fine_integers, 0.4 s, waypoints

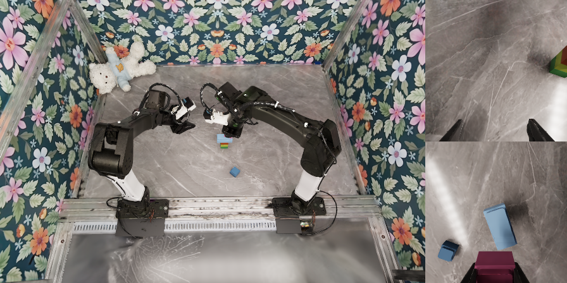R 259 -35 148, 10 20 -98, 95 -30 3, 30. L 352 125 87, 29 -72 -64, -92 -38 2, 60. Camera -197 32 959, 46 0 -89, -2 -100 0
25948,-3484,14818,-24398,-17891,-2968,3032,35242,12490,8744,20628,-13629,9573,6012

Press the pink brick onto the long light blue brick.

26955,-1113,12086,-20767,-21415,-2224,0,35230,12475,8771,20622,-13635,9581,6114
